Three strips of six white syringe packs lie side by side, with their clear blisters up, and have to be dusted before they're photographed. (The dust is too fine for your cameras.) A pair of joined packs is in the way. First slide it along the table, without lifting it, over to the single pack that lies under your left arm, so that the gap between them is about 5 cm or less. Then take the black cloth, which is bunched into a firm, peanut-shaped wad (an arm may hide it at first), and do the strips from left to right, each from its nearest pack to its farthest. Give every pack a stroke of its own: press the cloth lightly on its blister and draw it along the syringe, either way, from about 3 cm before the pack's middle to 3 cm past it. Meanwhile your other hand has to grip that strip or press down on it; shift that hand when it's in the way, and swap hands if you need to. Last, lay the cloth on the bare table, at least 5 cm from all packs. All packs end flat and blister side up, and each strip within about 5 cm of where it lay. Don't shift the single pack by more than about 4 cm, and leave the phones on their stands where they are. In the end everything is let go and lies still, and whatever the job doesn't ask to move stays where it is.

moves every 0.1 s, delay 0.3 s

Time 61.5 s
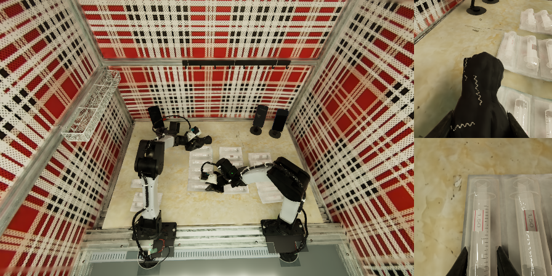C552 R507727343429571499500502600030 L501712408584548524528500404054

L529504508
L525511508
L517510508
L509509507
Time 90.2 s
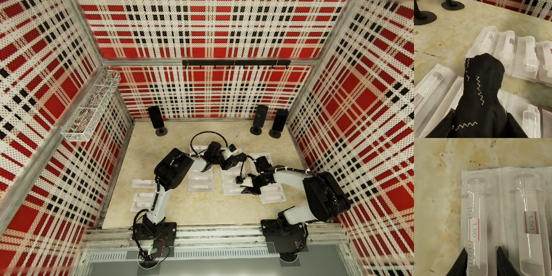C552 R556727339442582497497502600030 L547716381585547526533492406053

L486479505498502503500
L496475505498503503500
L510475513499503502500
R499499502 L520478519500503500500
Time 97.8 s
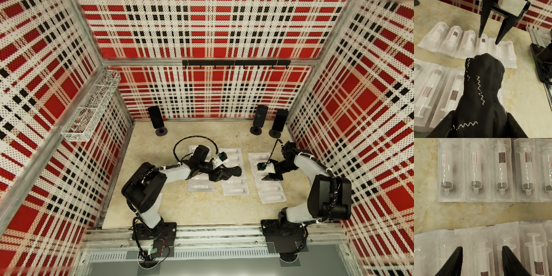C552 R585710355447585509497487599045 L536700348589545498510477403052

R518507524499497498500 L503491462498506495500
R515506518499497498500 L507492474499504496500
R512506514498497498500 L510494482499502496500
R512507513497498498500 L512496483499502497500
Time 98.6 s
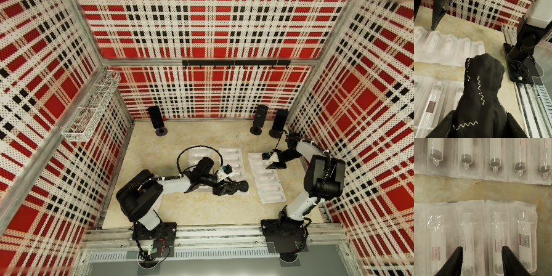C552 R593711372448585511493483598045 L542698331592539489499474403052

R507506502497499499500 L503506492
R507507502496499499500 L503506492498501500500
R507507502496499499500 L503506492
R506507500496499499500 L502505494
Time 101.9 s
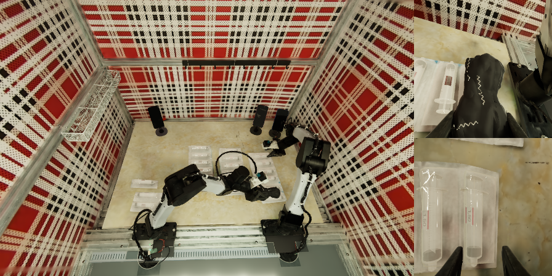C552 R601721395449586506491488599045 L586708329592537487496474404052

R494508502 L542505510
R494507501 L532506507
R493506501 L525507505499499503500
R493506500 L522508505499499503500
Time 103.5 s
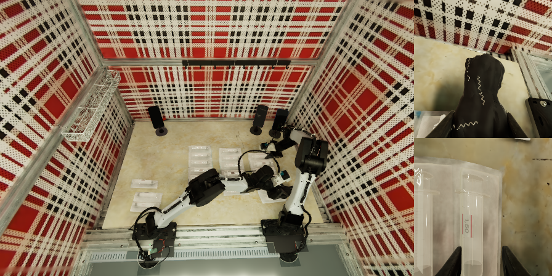C552 R600726396450586508492486599045 L611712332592538487497474404052

R496503499 L504501503
R497502499 L504501503
R498502499 L503501502
R498501499 L501502501
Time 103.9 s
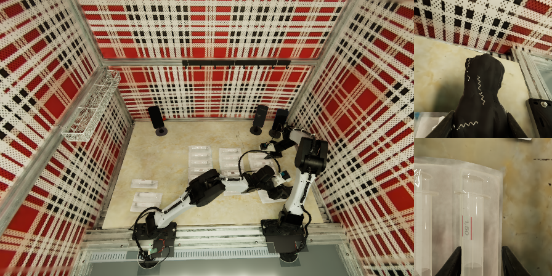C552 R599726396449586508492486599045 L612712332591538487497473404052

hold
hold
hold
hold
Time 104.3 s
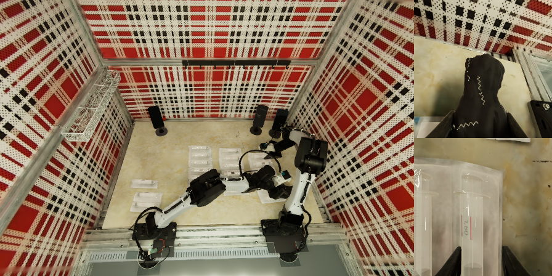C552 R599726396448585508493486599045 L612713332591539487498473404052

R502501499
R502501499
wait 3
R501501499500499499480 L500507503
R501501499500500499480 L500515505500499500500
R502501501500500499489 L499517504
R502500501500500499492 L498515503
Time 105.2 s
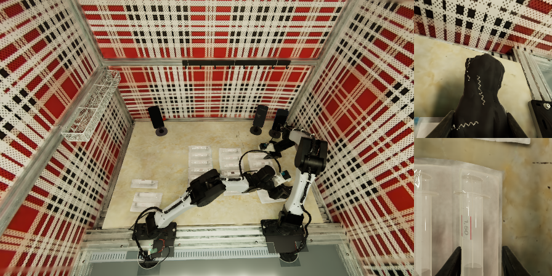C552 R598726396448585508493487599037 L612713332591539487498473404052

R502500501500500499492 L484505499
R502500501500500499492 L470503496
R502500501 L456501493
R502500501 L449500493499499503500
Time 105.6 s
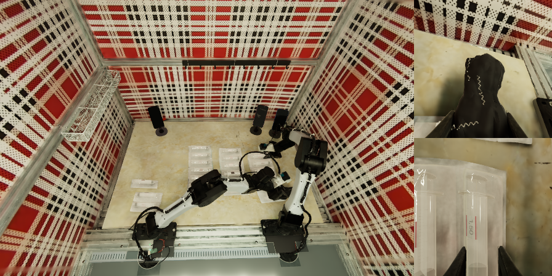C552 R598726395448585508493487599034 L612716332592538488498474404052

R501500501 L452499494
R501500501 L452501497
L450502500
L453502501
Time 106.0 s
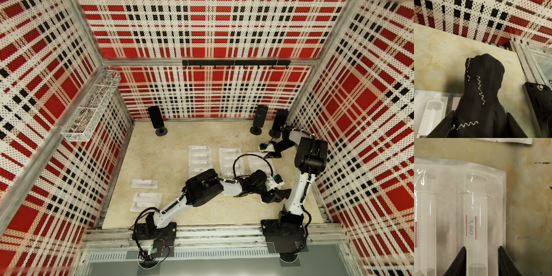C552 R598726395448585508493487599034 L600716328592538488498473404052

L468490512501498502500
L482479522503496503500
L490471528504495503500
L504472534506492503500
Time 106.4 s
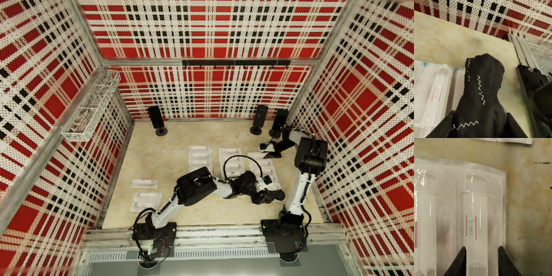C552 R598726395448585508493487599034 L589716328592538489500472404052

L517474538508490502500
L525479538510489503500
L518493530507491504500
L519515521504493507500
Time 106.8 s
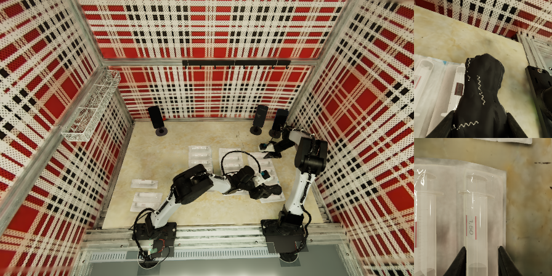C552 R598726396448585508493487599034 L590710337591541496507475403052

L523527515501496508500
L532524513501497507500
L523515507501499505500
L520517501501500504500
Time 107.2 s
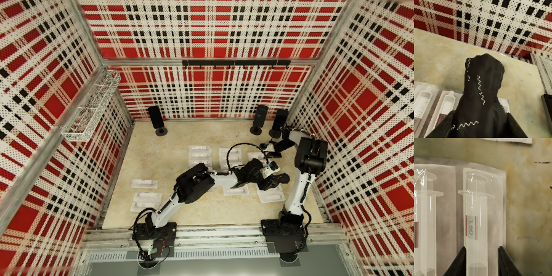C552 R598726396449586508492487599034 L600707346591541506515481403052

L520523498
L517522500
L507523498
L497517497
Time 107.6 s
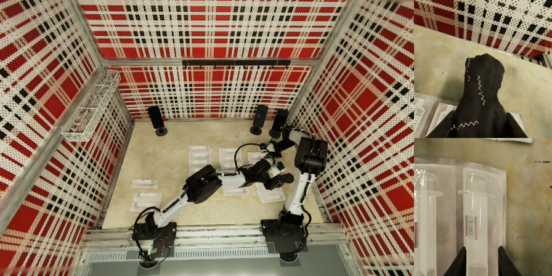C552 R599726396449586508492487599034 L609712347590543507516482403052

L483506496
L469505492
L455503490
L448502491500500503500
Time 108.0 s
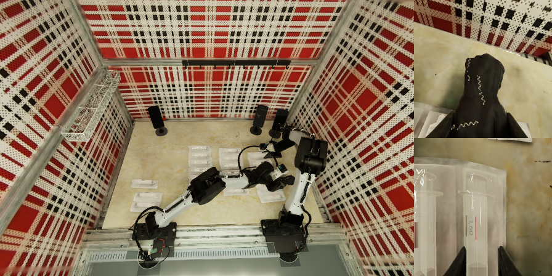C552 R599726396449586508492487599034 L611716347590543507516482403052

L451502493500500503500
L451502496
L449503500
L452503502
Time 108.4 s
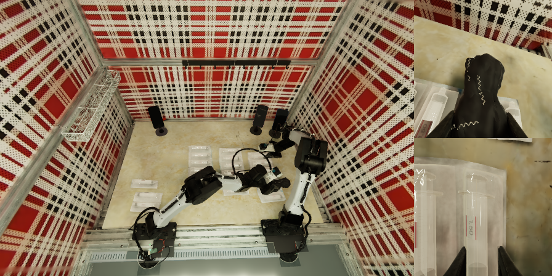C552 R599726396449586508492487599034 L599716342590543507516482403052

L467492513502498503500
L482481523503496504500
L490473529504494504500
L503473535506492504500
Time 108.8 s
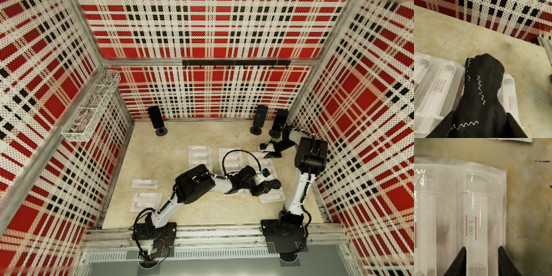C552 R599726396449586508492487599034 L588716341590544507517482403052

L514474538508490503500
L523478539509489503500
L517494530507491505500
L517517521503493508500
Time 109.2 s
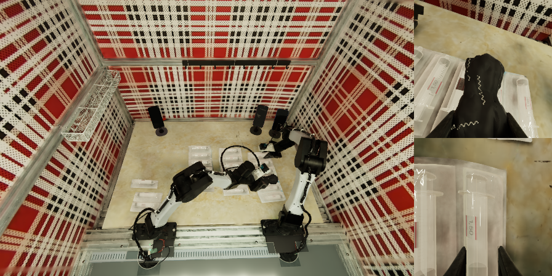C552 R599726396449586508492487599034 L589710350588546514523486404052

L521527514500495509500
L532523512500497507500
L533525505500499505500
L530528500500499503500
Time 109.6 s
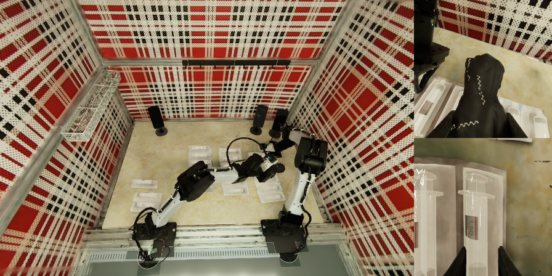C552 R599726396449586508492487599034 L598708359586546524531491405052

L517525499500499503500
L505522499500499504500
L497514499500499503500
L481508497
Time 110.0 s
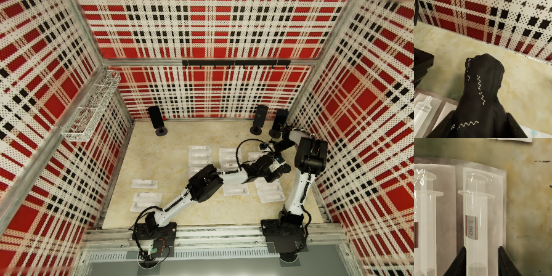C552 R599726396449586508492487599034 L610715360585547525531493405052

L468506493
L454504491499499503500
L447503492498499504500
L451503494499499504500
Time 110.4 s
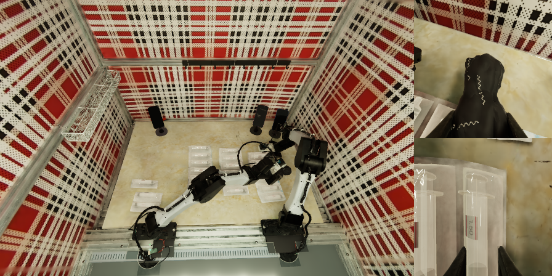C552 R599726396449586508492487599034 L608716359586545525531493405052

L450504498499499503500
L448504502
L450504504
L461489507
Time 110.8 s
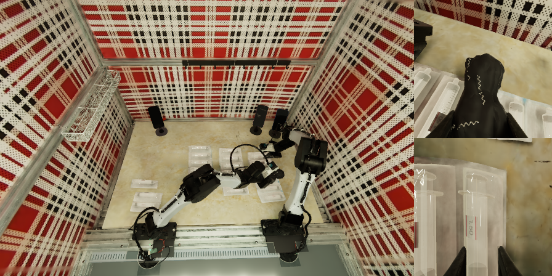C552 R599726396449586508492487599034 L596716354585547524531492405052

L473474509
L481469509
R497500500 L479469506
R495500500 L477471503
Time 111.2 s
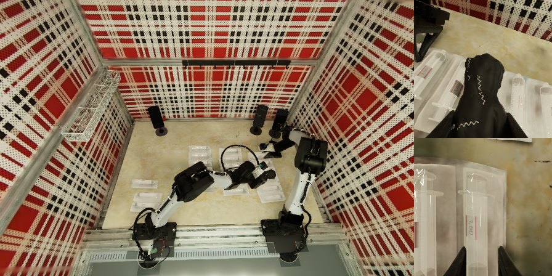C552 R599726396449586508492487599034 L585716355584548525533491406052

R491500499 L473476502501500500500
R487500499 L470481502
R487500499 L471483501
R490501498 L471482501501500500500
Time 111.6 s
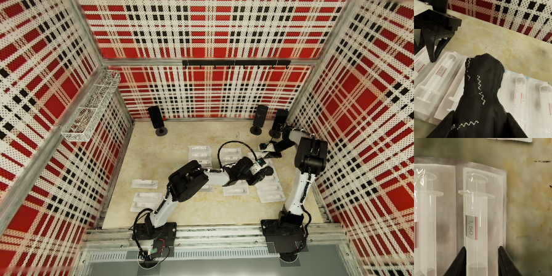C552 R599726396449586508492487599034 L581710356583550526534492406052

R494495498500501500514 L471481501
R497490498500501500512 L471481500502500499500
R497475497500501499509 L474482501
R498461497 L477483500
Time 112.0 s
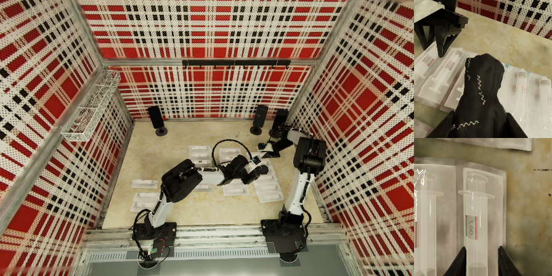C552 R596726396448585508491486599037 L574708357582551527536492407052

R498446497 L480484500502501499500
R497444501 L483485499
R507445492 L481485499
R516450481501501499500 L479486499501500499500
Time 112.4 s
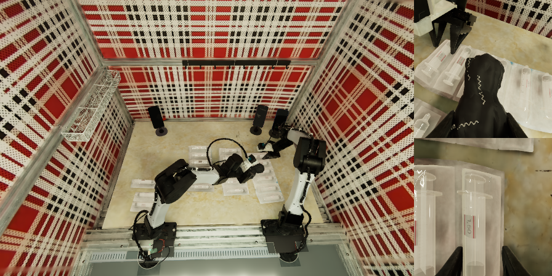C552 R596724396449586505491489599045 L568706358581551528537492408052

R522454475499501498500 L477487499
R519463467500501496500 L482488499
R511471460500501495500 L487489499
R501479453500500494500 L491491498
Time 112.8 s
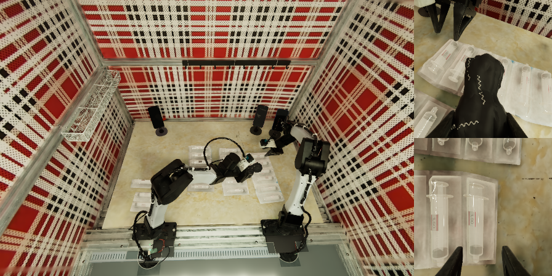C552 R599714393450586504491490599045 L565704358581551529538492408052

R499483461500500495500 L491492497
R500487469501500495500 L493492498
R502489476502500496500 L496494499
R502490477502500496500 L498497500
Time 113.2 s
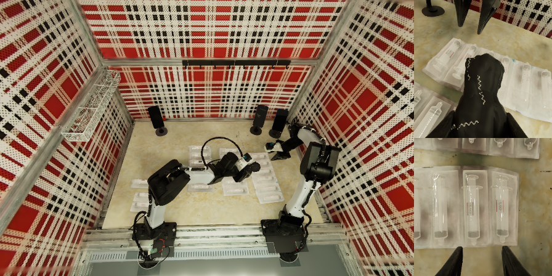C552 R602710380454589502491493599045 L563703358581551529538492408052

R502488481503501496500 L499502499
R502488485504501496500 L499503500
R502488488504501497500 L500502500
R502489490504501498500
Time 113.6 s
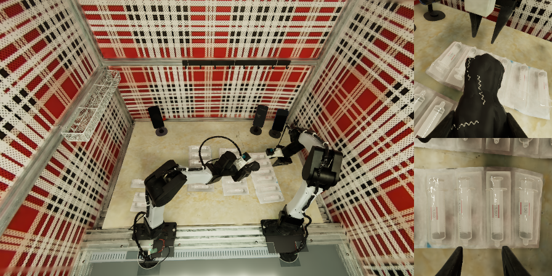C552 R602711373457590499489496599045 L562701357582550529537492407052

R502489491504502498500
R501489490503502498500
R501488490503501498500
R501488493503501498500
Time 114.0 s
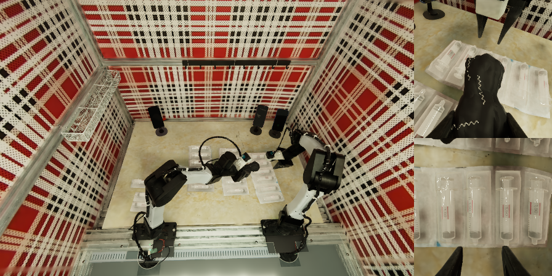C552 R602711370459591499489496599045 L561701357582550529537492407052

R501489495503502499500
R501489496503502499500
R501489497504502499500
R501488497504502499500
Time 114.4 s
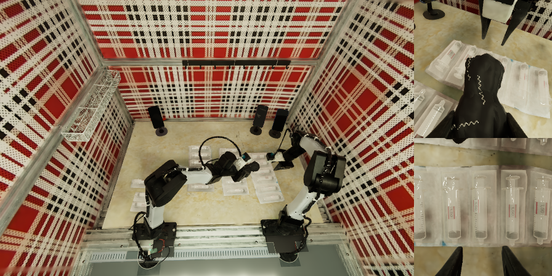C552 R602711368460592499489496599045 L561701357582550529537492407052

R501488498504502499500
R501490499503501500500
R500495499
R499499498
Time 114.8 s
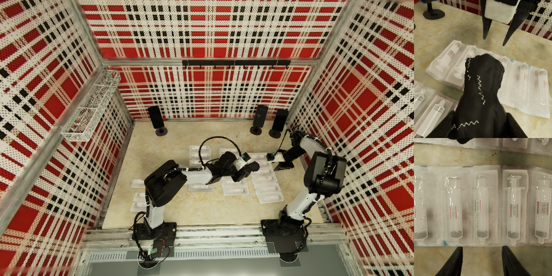C552 R602709367461592501489494599045 L561701357582550529537492407052

R498500498
R498500498
R498500498
R498500498
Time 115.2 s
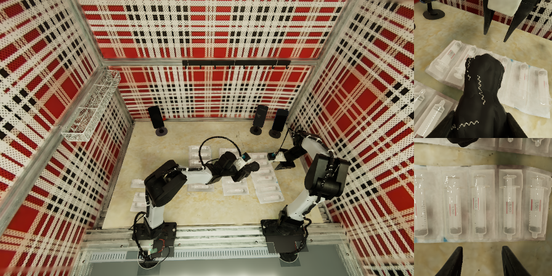C552 R603708367461592503490492599045 L561701357582550529537492407052

R498500499
hold
hold
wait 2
R499502485499500498500 L502500502
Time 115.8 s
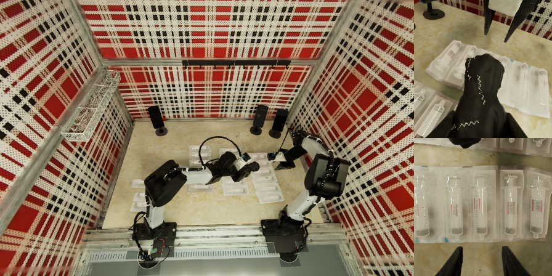C552 R602708367461592502490493599045 L561701357582550529537492407052

R499504470498500496500 L503500504
R500504459498500494500 L505500506500499500500
R504500472500500493500 L505501505
R507502472500500492500 L507505509500498501500
R507505468499500492500 L509508512499497502500
R507506473498500493500 L508508510499497502500
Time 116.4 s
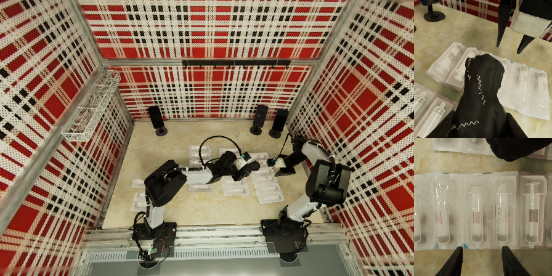C552 R600709356462592500490496599045 L562700358582549529537493407052

R508505474499500492500 L510507513499497502500
R508507473499500491500 L512508515499496501500
R507511465498499491500 L519508521499495501500
R508511465498499491500 L521510524499494501500
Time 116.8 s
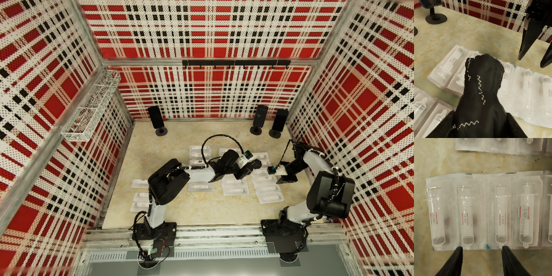C552 R600709347465594499491497600045 L565700361581549531539493408052

R507513472499499492500 L526511522498494502500
R504517474498499493500 L530511519498495502500
R500520483498498494500 L536513511498496502500
R499522493500499494500 L540514504498497502500
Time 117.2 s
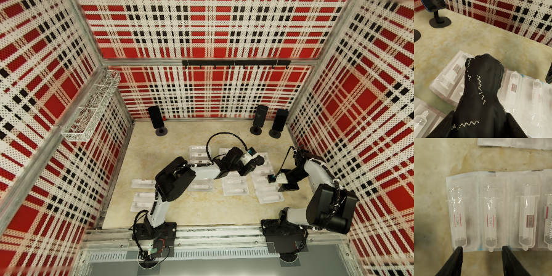C552 R600713335470595498491499600045 L572701368580549534542494410052

R501516502501499494500 L530515496498499502500
R503516506502500495500 L532515494498499502500
R504516508503500495500 L534515497498499503500
R505514507502500496500 L529511500498498502500
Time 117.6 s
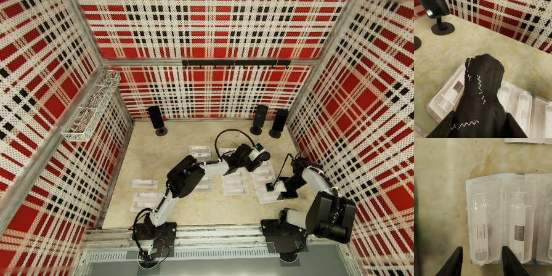C552 R598718329472596494490503599045 L584702372580548537545494411052

R505514506501500496500 L528513497498499502500
R506512507501500496500 L525515495498499503500
R505513505501500496500 L527515497498499502500
R505510505501500496500 L519515496498499503500
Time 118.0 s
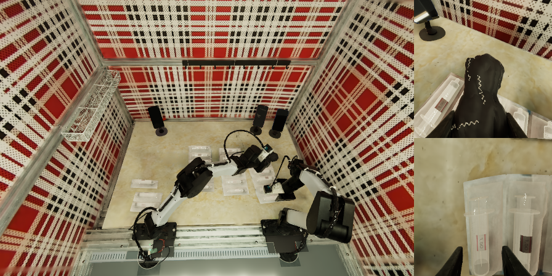C552 R598722329472596495491502600045 L593704372580549536545493411052

R505508505501500496500 L514519496498499503500
R505507505501499496500 L511519497498499503500
R505507504500499496500 L512519498
R505507503500499496500 L511519496
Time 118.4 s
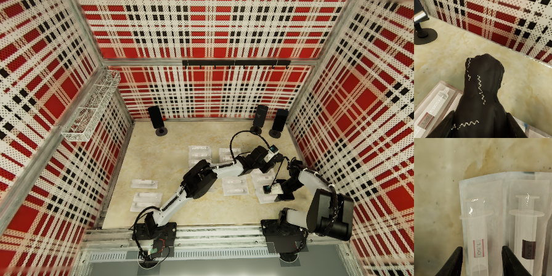C552 R598724330473596496491501600045 L600705372579549536545493411052

R505506503500499497500 L510517495
R505506503500500497500 L510515495
R505506503500500497500 L510514496
R505506502500499497500 L511514496
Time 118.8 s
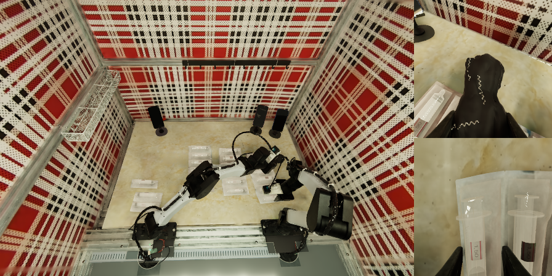C552 R598725330473596496491501600045 L603708373579550536545493411052

R505505502500499497500 L508514496
R505505503500499497500 L506513495
R505504503500499497500 L503511495
R505504503500499497500 L503509495
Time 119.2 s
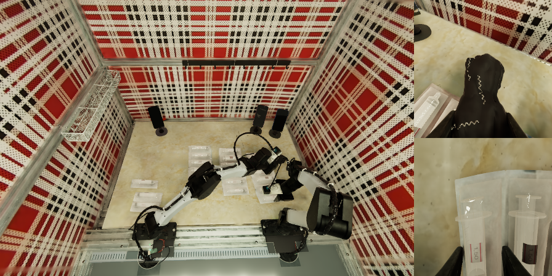C552 R598726330473596496491501600045 L605710373579550536545493411052

R504503502500500497500 L503508495
R503502501 L503508496
R502501501 L503508496
L502507497
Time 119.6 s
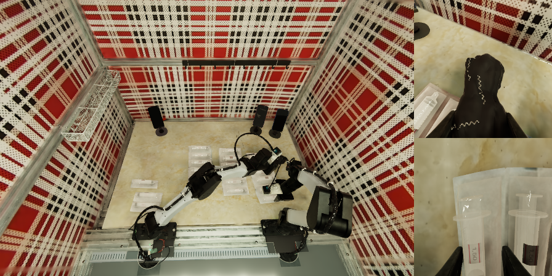C552 R599726330474597496491501600045 L605711373579550536545493411052

L501504499
hold
L500497502
L500497501
